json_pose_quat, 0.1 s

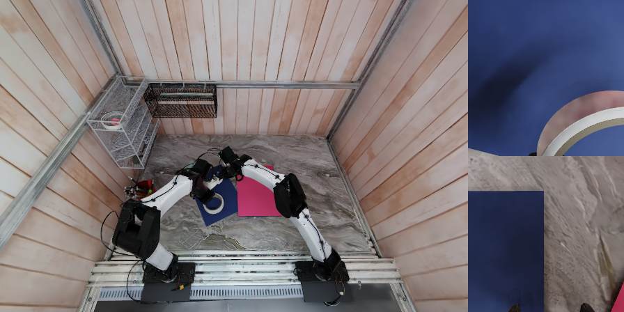R 458 71 37, 43 20 -88, 43 -90 1, 41. L 295 168 75, 18 -18 -97, -71 -71 1, 12. Camera -115 51 892, 63 -1 -78, -1 -100 0
{"right": {"position": [0.458, 0.071, 0.037], "rotation": [0.052, -0.945, -0.217, -0.241], "gripper": 0.041}, "left": {"position": [0.295, 0.168, 0.075], "rotation": [0.052, 0.917, -0.378, 0.117], "gripper": 0.012}}

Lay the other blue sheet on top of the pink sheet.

{"right": {"position": [0.460, 0.072, 0.041], "rotation": [0.055, -0.944, -0.217, -0.244], "gripper": 0.042}, "left": {"position": [0.303, 0.238, 0.097], "rotation": [0.046, 0.936, -0.329, 0.118], "gripper": 0.000}}
